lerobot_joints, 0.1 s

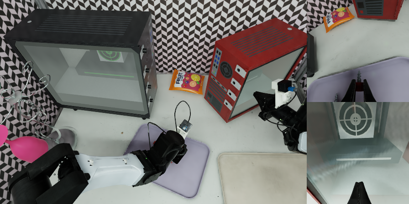R joints -17 112 49 55 -47 -5, 489 -321 152, 86 50 -11, 50 -86 -2, 0. L joints -52 107 53 18 -24 2, 346 -24 81, 76 -33 -55, -53 -81 -25, 13. Camera 2 -2 725, 62 9 -78, 5 -100 -8
{"right_j1.pos": -17.3, "right_j2.pos": 111.8, "right_j3.pos": 48.9, "right_j4.pos": 55.0, "right_j5.pos": -47.0, "right_j6.pos": -5.0, "right_grip.pos": 0, "left_j1.pos": -51.6, "left_j2.pos": 106.7, "left_j3.pos": 52.7, "left_j4.pos": 18.1, "left_j5.pos": -23.8, "left_j6.pos": 1.7, "left_grip.pos": 14}

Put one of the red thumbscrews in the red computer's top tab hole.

{"right_j1.pos": -17.3, "right_j2.pos": 111.8, "right_j3.pos": 48.9, "right_j4.pos": 55.0, "right_j5.pos": -47.0, "right_j6.pos": -5.0, "right_grip.pos": 0, "left_j1.pos": -52.7, "left_j2.pos": 103.6, "left_j3.pos": 57.8, "left_j4.pos": 16.4, "left_j5.pos": -25.4, "left_j6.pos": 12.1, "left_grip.pos": 7}
